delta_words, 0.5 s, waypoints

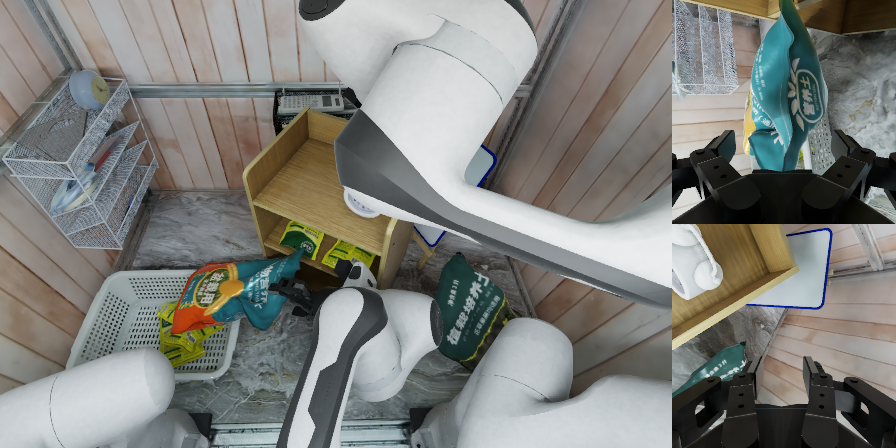R 159 347 431, 49 78 38, 65 -62 44, 36. L -105 681 348, -80 48 36, 47 87 -12, 85. Camera 890, 0 78 63, 100 0 0

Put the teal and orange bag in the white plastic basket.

R right 0 L left 28 down 17 away 16 tipnear 4 ccw 5 tipleft 1 close 1
